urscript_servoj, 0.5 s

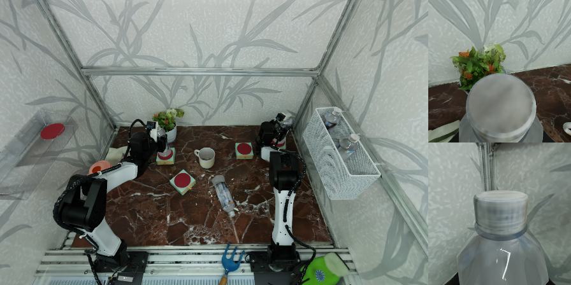R joints 0 136 91 47 52 -1, 601 -439 173, 61 -79 1, -79 -61 0, 53. L joints -11 100 58 25 -1 0, 507 201 188, 93 -19 -31, -20 -98 0, 52. Camera -114 -55 896, 63 -1 -77, 0 -100 1
servoj([-0.0033, 2.3801, 1.5924, 0.8128, 0.9135, -0.0145]) # right
rq_move(113) # right
servoj([-0.1869, 1.7443, 1.0174, 0.4400, -0.0260, 0.0016]) # left
rq_move(115) # left

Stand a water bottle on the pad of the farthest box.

servoj([-0.0035, 2.3796, 1.5910, 0.7925, 0.9122, -0.0147]) # right
rq_move(222) # right
servoj([-0.1885, 1.7734, 1.0057, 0.4770, -0.0264, 0.0010]) # left
rq_move(223) # left
